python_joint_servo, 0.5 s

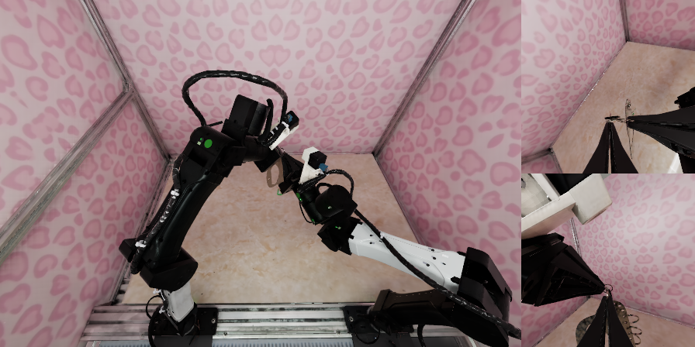R joints 47 82 55 45 19 4, 346 -8 397, 84 45 29, 51 -84 -17, 2. L joints -38 107 140 -71 0 25, 365 22 411, 63 -47 -61, -75 -57 -34, 2. Camera -49 60 800, 64 0 -77, -1 -100 -1
right.servo_j([0.827, 1.429, 0.962, 0.785, 0.327, 0.073])
right.gripper.move(0.002)
left.servo_j([-0.661, 1.860, 2.439, -1.233, -0.005, 0.433])
left.gripper.move(0.002)

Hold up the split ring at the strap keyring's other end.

right.servo_j([0.827, 1.425, 0.961, 0.789, 0.327, 0.072])
right.gripper.move(0.000)
left.gripper.move(0.000)
